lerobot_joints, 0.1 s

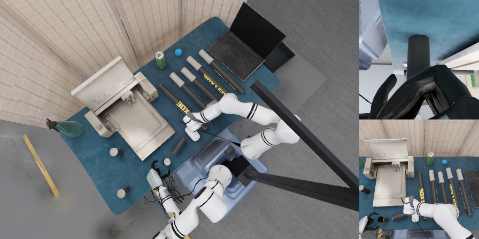R joints 105 -107 23 -56 95 102 -13, 307 -129 88, 45 21 -87, 5 -98 -21, 69, tips -28 85 127, -37 144 139, -36 83 85, -46 84 66, -63 80 59. L joints 4 -74 3 -96 91 71 -20, 218 304 91, 19 -83 -53, 97 23 0, 79, tips 9 79 131, 20 147 144, 23 80 81, 36 84 68, 53 80 60. Camera 188 199 1258, 15 -13 -98, -65 -76 0
{"right_j1.pos": 105.3, "right_j2.pos": -107.2, "right_j3.pos": 22.5, "right_j4.pos": -56.0, "right_j5.pos": 95.4, "right_j6.pos": 102.0, "right_j7.pos": -12.8, "right_grip.pos": 71, "right_thumb_x.pos": -28.2, "right_thumb_y.pos": 84.7, "right_thumb_z.pos": 127.3, "right_index_x.pos": -36.9, "right_index_y.pos": 143.7, "right_index_z.pos": 139.1, "right_middle_x.pos": -36.3, "right_middle_y.pos": 83.4, "right_middle_z.pos": 84.7, "right_ring_x.pos": -46.3, "right_ring_y.pos": 84.3, "right_ring_z.pos": 66.0, "right_little_x.pos": -63.0, "right_little_y.pos": 80.1, "right_little_z.pos": 58.7, "left_j1.pos": 3.9, "left_j2.pos": -73.6, "left_j3.pos": 3.0, "left_j4.pos": -96.1, "left_j5.pos": 90.8, "left_j6.pos": 70.7, "left_j7.pos": -20.3, "left_grip.pos": 83, "left_thumb_x.pos": 8.5, "left_thumb_y.pos": 79.4, "left_thumb_z.pos": 131.0, "left_index_x.pos": 20.1, "left_index_y.pos": 147.3, "left_index_z.pos": 143.8, "left_middle_x.pos": 22.7, "left_middle_y.pos": 80.0, "left_middle_z.pos": 81.0, "left_ring_x.pos": 35.7, "left_ring_y.pos": 83.7, "left_ring_z.pos": 67.6, "left_little_x.pos": 52.9, "left_little_y.pos": 80.2, "left_little_z.pos": 60.4}

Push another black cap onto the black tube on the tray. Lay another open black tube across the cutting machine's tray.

{"right_j1.pos": 105.1, "right_j2.pos": -108.2, "right_j3.pos": 21.7, "right_j4.pos": -54.7, "right_j5.pos": 95.0, "right_j6.pos": 102.3, "right_j7.pos": -13.2, "right_grip.pos": 78, "right_thumb_x.pos": -28.2, "right_thumb_y.pos": 85.1, "right_thumb_z.pos": 127.0, "right_index_x.pos": -36.9, "right_index_y.pos": 143.2, "right_index_z.pos": 139.1, "right_middle_x.pos": -36.3, "right_middle_y.pos": 83.4, "right_middle_z.pos": 84.6, "right_ring_x.pos": -46.3, "right_ring_y.pos": 84.3, "right_ring_z.pos": 66.0, "right_little_x.pos": -63.0, "right_little_y.pos": 80.1, "right_little_z.pos": 58.7, "left_j1.pos": 3.9, "left_j2.pos": -73.6, "left_j3.pos": 3.0, "left_j4.pos": -96.1, "left_j5.pos": 90.8, "left_j6.pos": 70.7, "left_j7.pos": -20.3, "left_grip.pos": 89, "left_thumb_x.pos": 8.5, "left_thumb_y.pos": 79.8, "left_thumb_z.pos": 130.8, "left_index_x.pos": 20.2, "left_index_y.pos": 146.8, "left_index_z.pos": 143.9, "left_middle_x.pos": 22.7, "left_middle_y.pos": 80.0, "left_middle_z.pos": 81.0, "left_ring_x.pos": 35.7, "left_ring_y.pos": 83.7, "left_ring_z.pos": 67.6, "left_little_x.pos": 52.9, "left_little_y.pos": 80.2, "left_little_z.pos": 60.4}
